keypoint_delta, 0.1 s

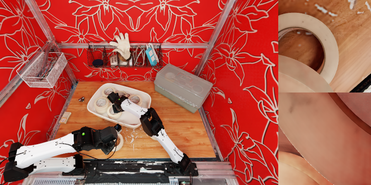R -158 854 550, -14 90 42, 95 0 32, 26. L -160 737 238, 23 94 27, 75 1 -67, 23. Camera 880, 0 76 65, 100 0 0

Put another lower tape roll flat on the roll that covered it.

R511465488519504500492503491 L500500500491500508509500492
